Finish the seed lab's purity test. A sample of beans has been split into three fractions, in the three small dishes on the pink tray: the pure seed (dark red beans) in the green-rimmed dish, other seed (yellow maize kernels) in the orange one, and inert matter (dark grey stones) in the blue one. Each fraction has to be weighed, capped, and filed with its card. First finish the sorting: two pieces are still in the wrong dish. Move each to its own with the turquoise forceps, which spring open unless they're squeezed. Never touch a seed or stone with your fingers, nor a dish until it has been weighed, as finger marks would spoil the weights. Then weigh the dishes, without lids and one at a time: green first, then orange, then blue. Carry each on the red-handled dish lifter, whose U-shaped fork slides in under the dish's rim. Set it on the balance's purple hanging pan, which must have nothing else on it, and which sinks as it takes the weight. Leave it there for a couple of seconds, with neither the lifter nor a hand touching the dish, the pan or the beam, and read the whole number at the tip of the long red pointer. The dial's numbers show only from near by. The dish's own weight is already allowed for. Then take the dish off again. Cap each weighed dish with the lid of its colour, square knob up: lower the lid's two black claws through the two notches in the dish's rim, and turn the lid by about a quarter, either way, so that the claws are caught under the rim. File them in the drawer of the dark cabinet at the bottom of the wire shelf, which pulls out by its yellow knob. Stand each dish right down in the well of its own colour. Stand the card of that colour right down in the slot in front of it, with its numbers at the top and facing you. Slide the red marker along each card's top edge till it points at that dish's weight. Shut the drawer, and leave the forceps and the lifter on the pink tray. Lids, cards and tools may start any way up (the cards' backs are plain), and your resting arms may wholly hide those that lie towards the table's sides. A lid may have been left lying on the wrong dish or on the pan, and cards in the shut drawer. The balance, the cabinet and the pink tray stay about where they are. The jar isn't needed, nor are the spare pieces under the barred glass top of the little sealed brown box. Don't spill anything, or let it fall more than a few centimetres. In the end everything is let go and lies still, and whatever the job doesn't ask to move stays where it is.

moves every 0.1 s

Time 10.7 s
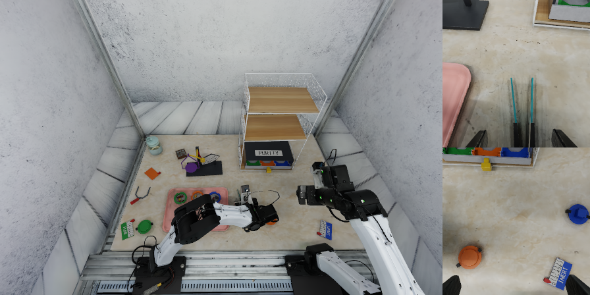C549 R584667340501584555600499500093 L524715356488557581599501513055

L497503499
L497504499
L498504499
L499503499
L499503499
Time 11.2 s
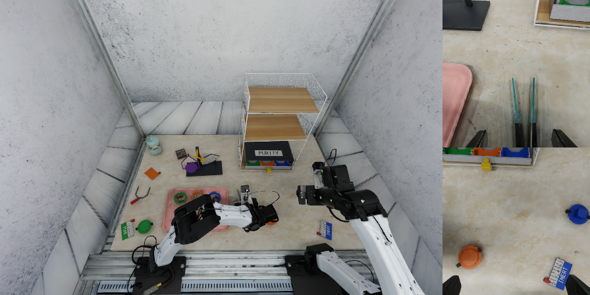C549 R584667340501584555600499500093 L523716356488557581599502514055

L499503499
L499502500
L500502500
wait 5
L502506503
L504510506
L506512507
L506510508
